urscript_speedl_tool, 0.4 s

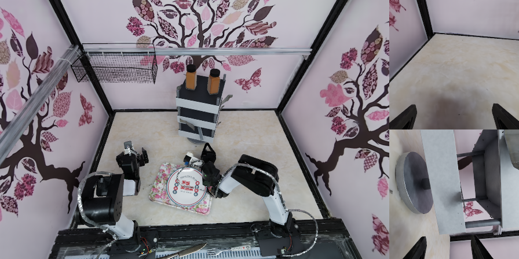R 76 773 496, -2 3 100, 15 -99 4, 53. L -302 786 479, -28 34 90, 96 4 28, 93. Camera 870, 2 78 63, 100 -2 0

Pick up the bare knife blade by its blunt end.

speedl(in_tool([0.040, 0.009, -0.002, -0.03, 0.05, -0.16]), a=5) # right
rq_move(113) # right
speedl(in_tool([0.000, 0.000, 0.000, 0.00, 0.00, 0.00]), a=5) # left
rq_move(0) # left
